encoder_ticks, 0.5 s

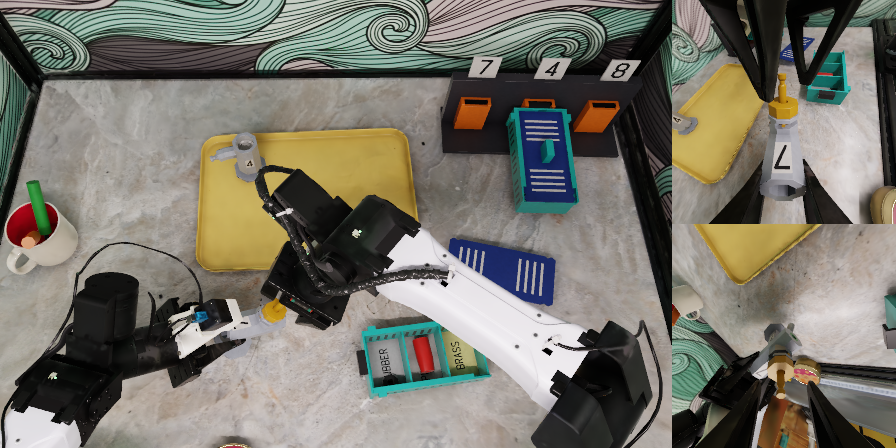R joints 50 109 99 -61 -23 76, 227 66 177, -9 47 -88, -40 -83 -40, 49. L joints -14 52 26 -21 39 42, 209 140 133, 36 -74 -57, -93 -36 -11, 36. Camera 3 2 901, 43 -1 -90, 0 -100 0
2614,3288,3169,1351,1792,2911,49,1890,2641,2342,1812,2492,2523,36

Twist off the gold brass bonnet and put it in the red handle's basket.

2625,3302,3145,1404,1796,2927,50,1890,2641,2342,1812,2492,2523,0
